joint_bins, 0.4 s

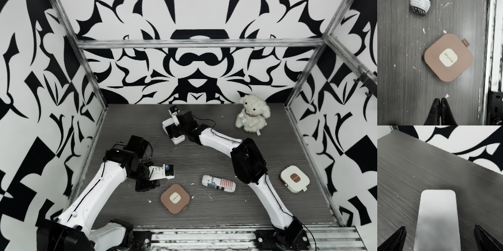R joints 41 145 119 -11 5 5, 524 129 83, 66 46 -59, 57 -82 -1, 87. L joints -16 67 55 -67 23 68, 179 184 142, 2 -42 -91, -100 -6 1, 0. Camera -122 67 885, 63 -1 -78, -1 -100 1

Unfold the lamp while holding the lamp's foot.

128 128 128 128 128 128 251 128 128 128 128 128 128 0
